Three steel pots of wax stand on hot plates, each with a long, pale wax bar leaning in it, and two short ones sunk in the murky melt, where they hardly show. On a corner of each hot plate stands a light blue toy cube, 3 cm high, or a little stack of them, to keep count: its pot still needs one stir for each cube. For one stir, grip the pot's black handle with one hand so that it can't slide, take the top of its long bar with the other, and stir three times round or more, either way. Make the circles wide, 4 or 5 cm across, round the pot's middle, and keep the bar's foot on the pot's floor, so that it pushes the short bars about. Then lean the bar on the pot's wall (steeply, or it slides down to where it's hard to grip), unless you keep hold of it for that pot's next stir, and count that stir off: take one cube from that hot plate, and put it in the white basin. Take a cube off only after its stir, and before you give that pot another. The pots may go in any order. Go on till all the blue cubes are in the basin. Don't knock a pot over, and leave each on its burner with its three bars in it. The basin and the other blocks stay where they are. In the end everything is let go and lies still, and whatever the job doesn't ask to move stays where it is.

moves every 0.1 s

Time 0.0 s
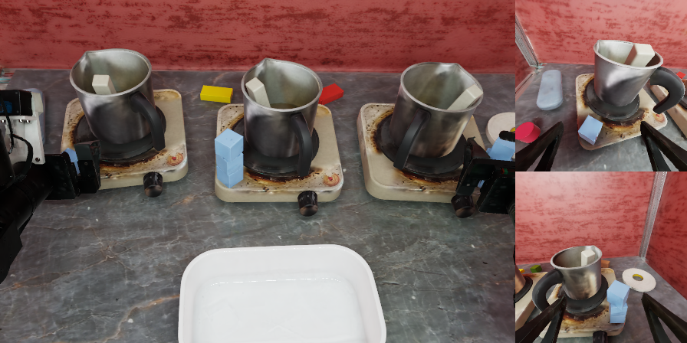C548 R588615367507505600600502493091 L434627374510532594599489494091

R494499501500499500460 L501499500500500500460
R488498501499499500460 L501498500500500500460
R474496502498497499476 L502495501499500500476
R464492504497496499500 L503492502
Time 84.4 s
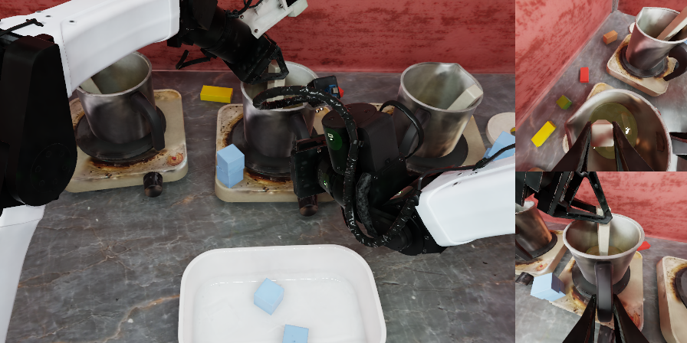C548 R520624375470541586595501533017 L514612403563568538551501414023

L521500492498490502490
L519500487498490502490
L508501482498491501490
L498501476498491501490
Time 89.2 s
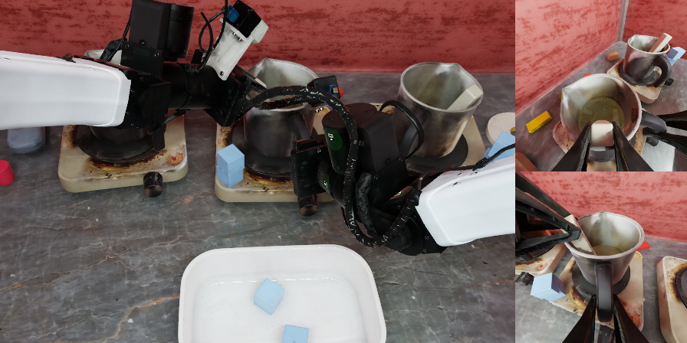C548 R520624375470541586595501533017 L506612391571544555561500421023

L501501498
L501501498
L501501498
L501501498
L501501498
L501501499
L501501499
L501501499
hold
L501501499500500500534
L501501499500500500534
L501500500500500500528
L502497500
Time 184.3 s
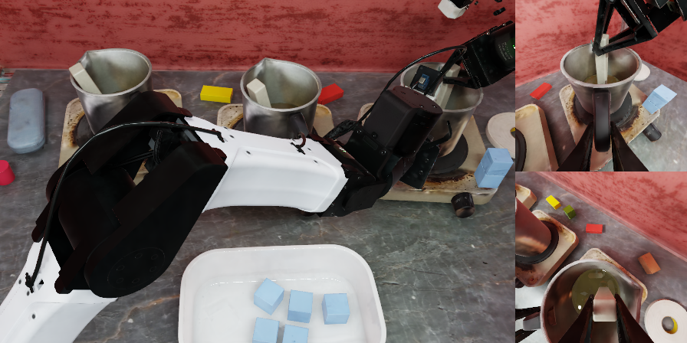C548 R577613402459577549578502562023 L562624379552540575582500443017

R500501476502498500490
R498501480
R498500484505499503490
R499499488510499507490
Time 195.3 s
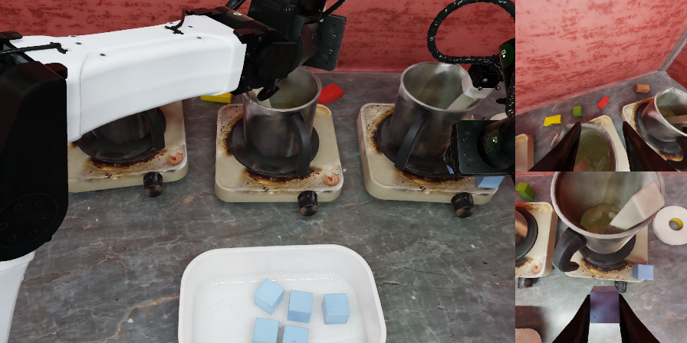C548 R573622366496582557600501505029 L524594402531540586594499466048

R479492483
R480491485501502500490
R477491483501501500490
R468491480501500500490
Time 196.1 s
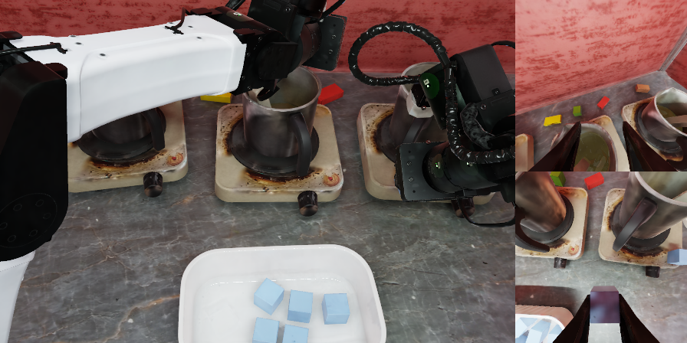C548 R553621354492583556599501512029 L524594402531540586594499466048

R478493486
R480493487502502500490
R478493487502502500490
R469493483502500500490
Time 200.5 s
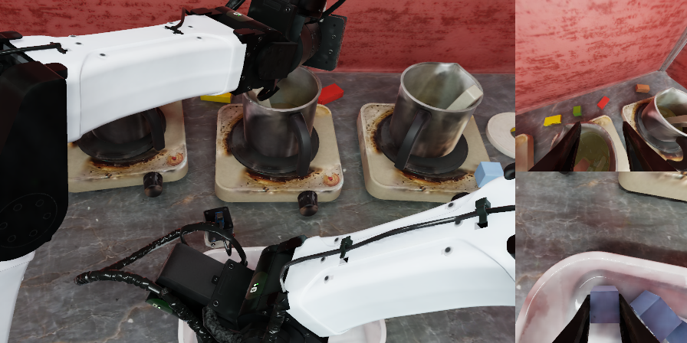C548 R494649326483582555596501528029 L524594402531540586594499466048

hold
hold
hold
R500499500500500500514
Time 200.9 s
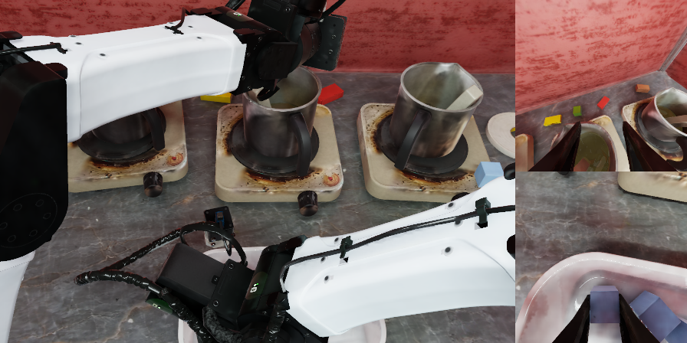C548 R494649326483582555596501528030 L524594402531540586594499466048

R500499500500500500512
R500500500500500500510
R500499500
R499500499
R499500500
R500494500
R500488500
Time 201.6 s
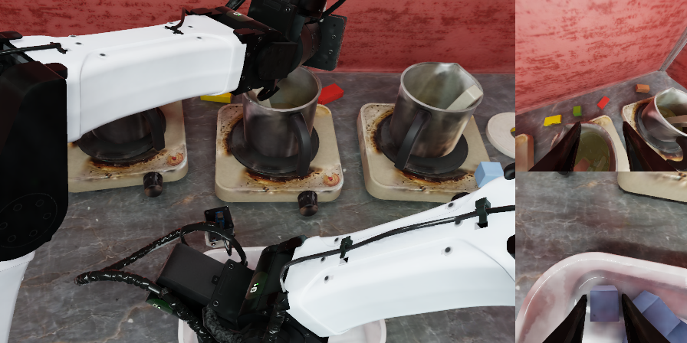C548 R494649326484582555596501528040 L524594402531540586594499466048

R500473500
R498457500
R495457501
R496451501501500504500
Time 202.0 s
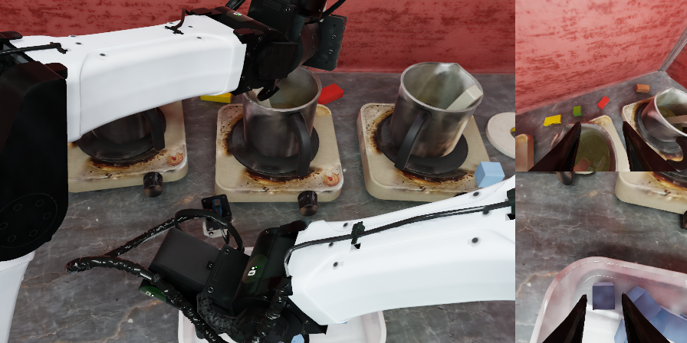C548 R494642326484582554596500528040 L524594402531540586594499466048

R499452500
R506455501501499501500
R511457503
R523462509502498502500
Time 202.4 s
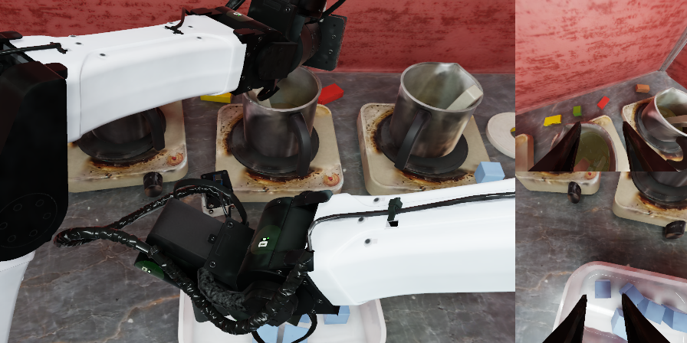C548 R495631326484582555596500528040 L524594402531540586594499466048

R531465515502497502500
R532472515502496502500
R534478513502494501500
R532482511501492501500
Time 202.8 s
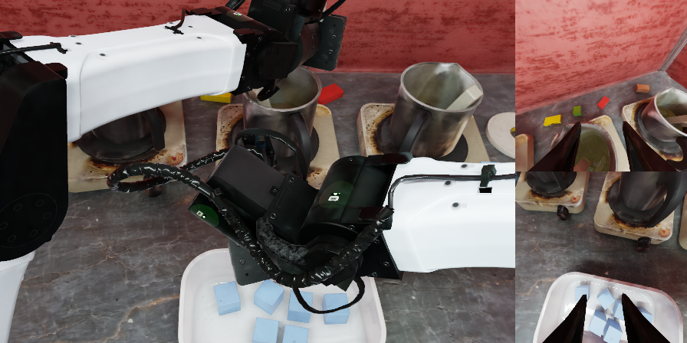C548 R507624333484580558596499528040 L524594402531540586594499466048

R533482513502491502500
R522483510502492504500
R520482510502491505500
R520483512503490505500
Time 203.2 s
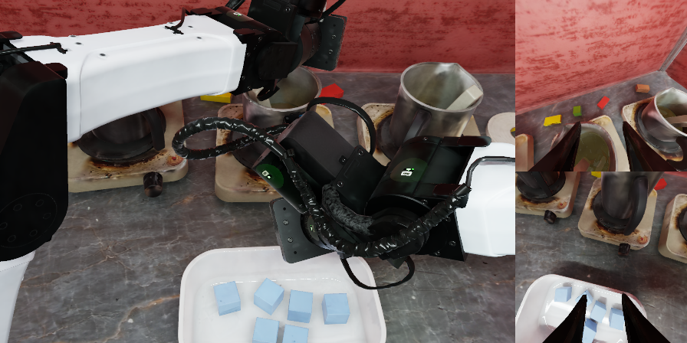C548 R518620338482579559595498531040 L524594402531540586594499466048

R527483514503489505500
R519484511503491505500
R517482511504489506500 L501501497
R517483512504488506500 L503502495
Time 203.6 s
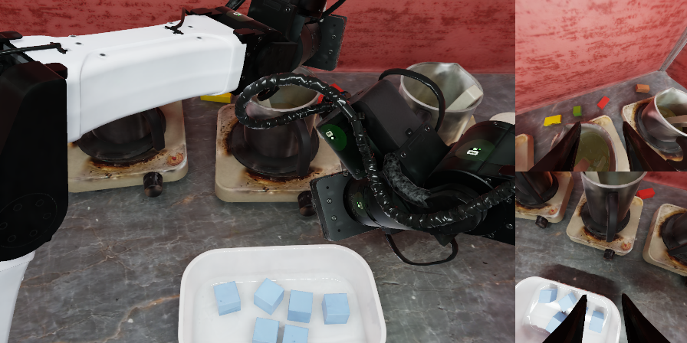C548 R528617344479578560594499534040 L524594402531540586594499466048

R525483515505488506500 L504503493
R517483511505489506500 L503503494
R514483511505487506500 L506503490
R516483512505486506500 L510503485501501499500
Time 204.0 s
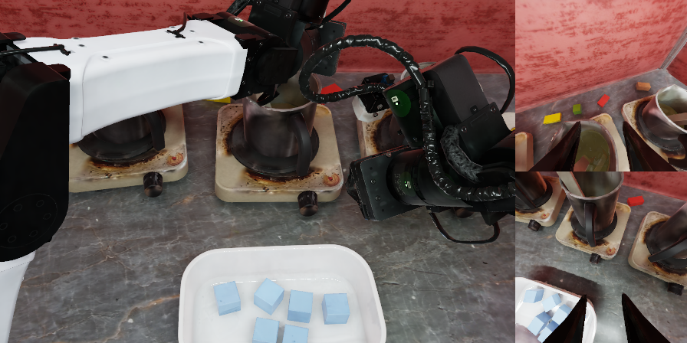C548 R539615349476576560593499538040 L525597401531542585594500466048

R523482516506486506500 L513504481
R515483511506487505500 L510500484501501499500
R511482511507485505500 L512496481502502498500
R513482512507485506500 L513494479503503497500
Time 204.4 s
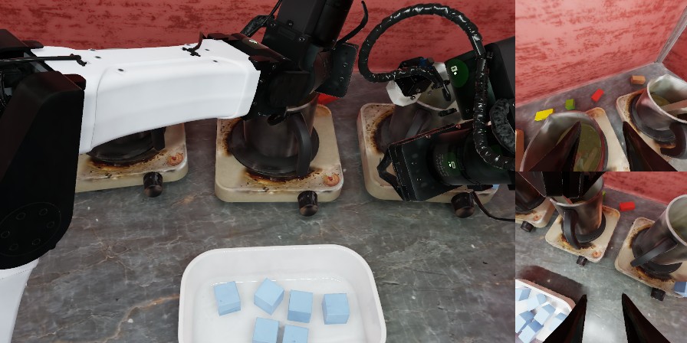C548 R549613355472575560591500542040 L529602396533543584593500463048

R521479517508485506500 L516497473503504497500
R513479514508487506500 L514491477503503497500
R509477516509485506500 L515487476504503496500
R510475520509485506500 L516485476505504495500
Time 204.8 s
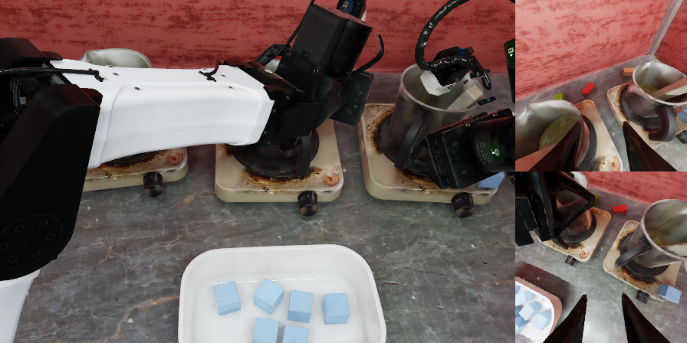C548 R559612359468573560589501546040 L535607388538544581591501458048

R519474525510485506500 L517490472504505496500
R513476519509487505500 L515489477503504496500
R510477517509486505500 L516490477503504496500
R512478518508485505500 L517490476504504496500
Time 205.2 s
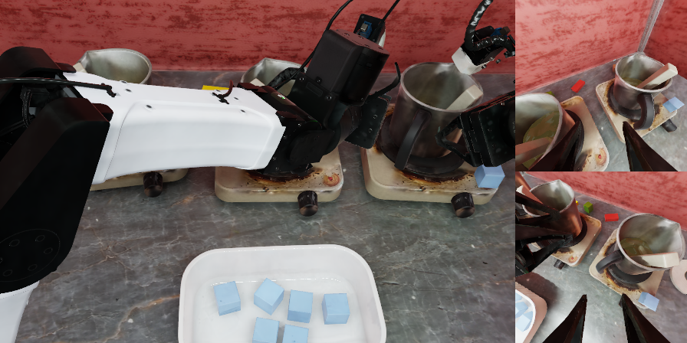C548 R568609367464570562586500550040 L540610381542544579588501452048

R519477523508486505500 L520495473503505496500
R514480517507488504500 L517493477503504496500
R511482516507487504500 L518494480503504496500
R511482517507487505500 L517497484502503497500
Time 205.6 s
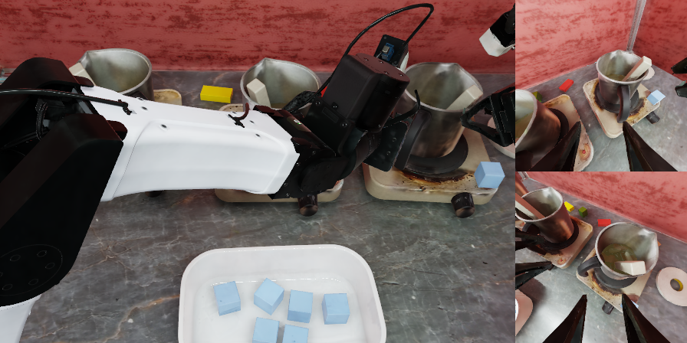C548 R577606374460568562584499554040 L547611374548542577585500447048

R514482521507488505500 L517502484502503498500
R511484516506490505500 L515505487501503499500
R503486513506490505500 L515510491
R499487512505490505500 L514514495
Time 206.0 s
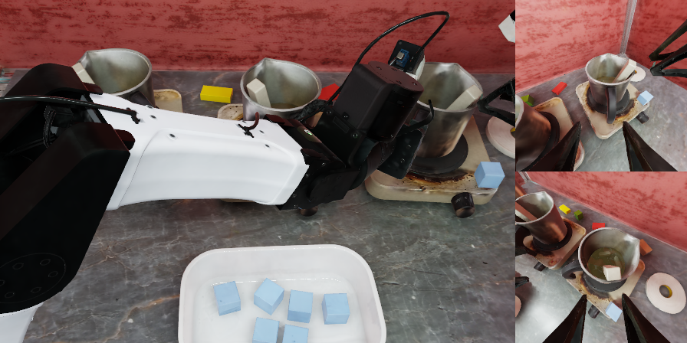C548 R584606380457566561582499558040 L551611371551540576583499444048

R499488513505492505500 L513515498500501500500
R500488512505493504500 L513509499
R498488508505493504500 L513501499
R495488508505494504500 L513496501502501498500
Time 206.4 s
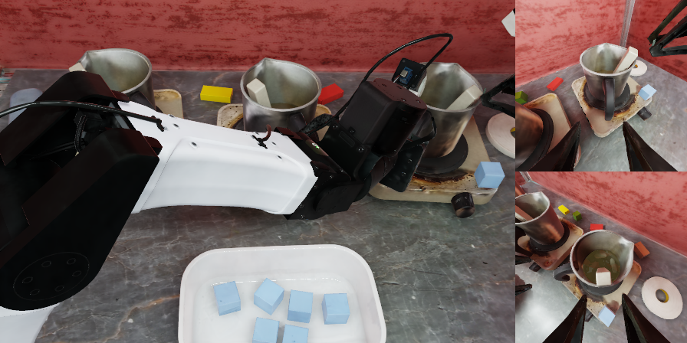C548 R586606383456566561580499559040 L553617371551542575583500444048

R492489507505494505500 L514496503
R491491507504494505500 L513498504
R490491509505494505500 L512501505
R490489509505495504500 L510503504
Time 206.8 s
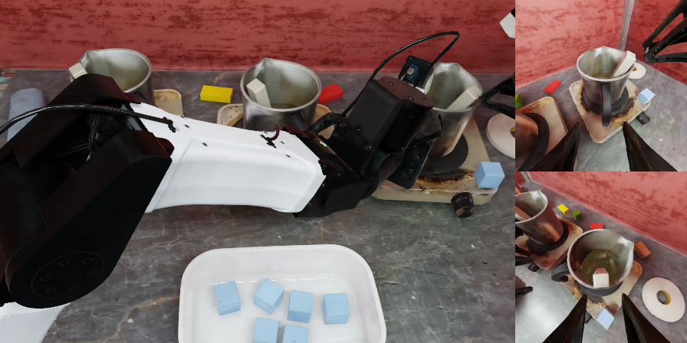C548 R587608384455566560580500560040 L555617372552541575583500444048

R490487507506495504500 L508501502
R492485506506495504500 L507499501
R491485506506495504500 L506497500
R491485505506495504500 L506497501
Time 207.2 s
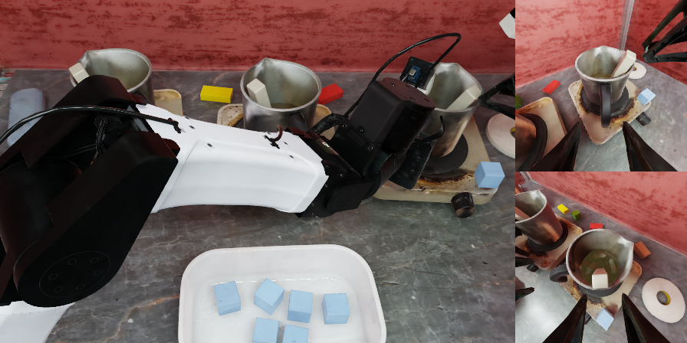C548 R587608385455566560580500560040 L556617372552541575583500444048

R491486505506495504500 L506498500
R492487505505496504500 L506498500
R494491503504497503500 L504499500
R496495501502498502500 L503501499
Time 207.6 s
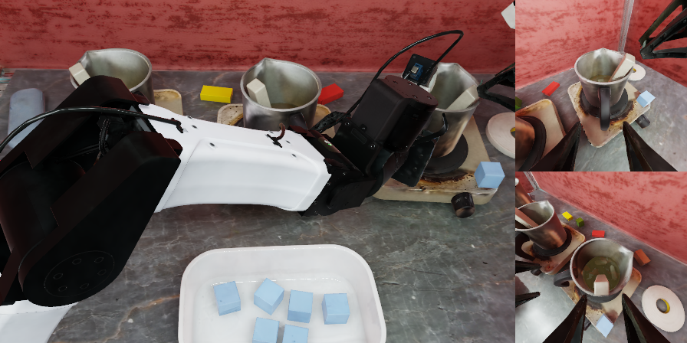C548 R585604386451562562578499562040 L557616373552540575583499444048

R497499500 L502501499
L502501499
L501500499
hold
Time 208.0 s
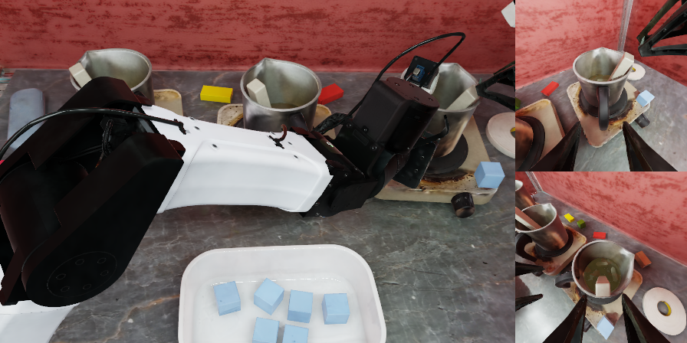C548 R584604386450561562578500563040 L557617373552540575582500443048

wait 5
R497506504500500500507 L503508504498500500500
R494509508501500499507 L507515507497500501500
R494510508 L507516507497500502500
R497513507 L505519507496500503500
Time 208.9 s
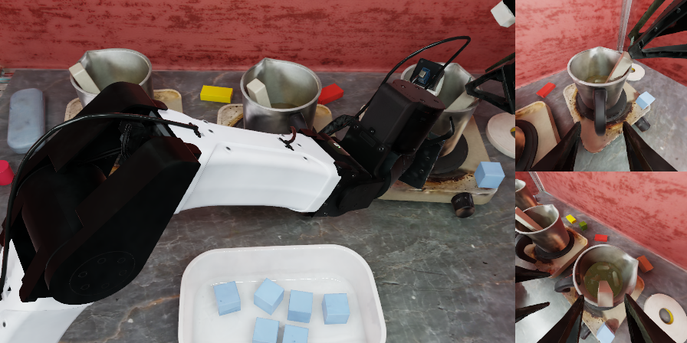C548 R582604388449560562576498565047 L560619374553540575582500443048

R500515505 L502519506495500503500
R501518504499503500500 L502516506496500502500
R501518502498503500500 L501515505496500502500
R501518501498503500500 L499515505496499503500
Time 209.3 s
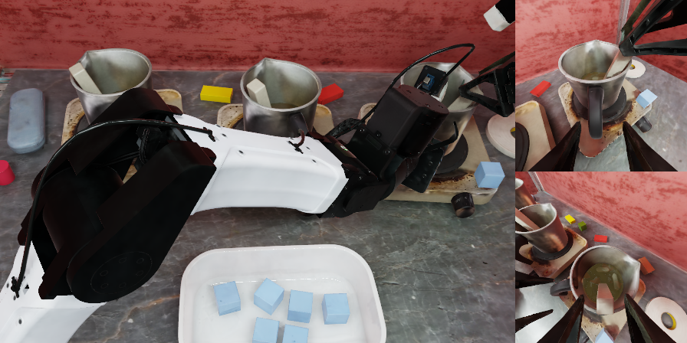C548 R581607390449559562576497565047 L562623375553542574581500442048

R502516502498503500500 L499514506496499502500
R502517501498502500500 L498513506496499502500
R502519500498502500500 L497514507496499502500
R502518499498502500500 L496513506496499502500
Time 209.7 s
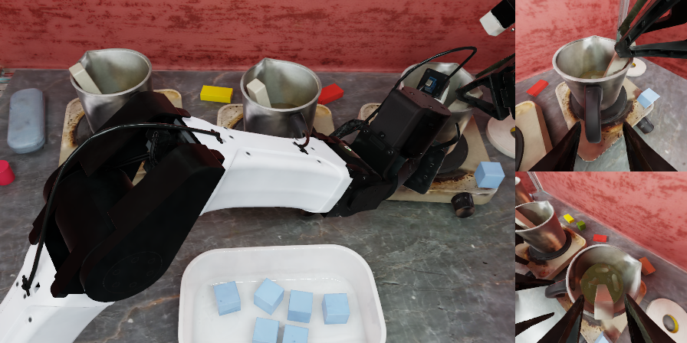C548 R581609390449559563576497565047 L563625376553544573581500442048

R502514499498502500500 L496511505497499502500
R502511499498502500500 L495509504497499501500
R502509499498502500500 L496507503497499501500
R502509498498502500500 L496506503497499501500
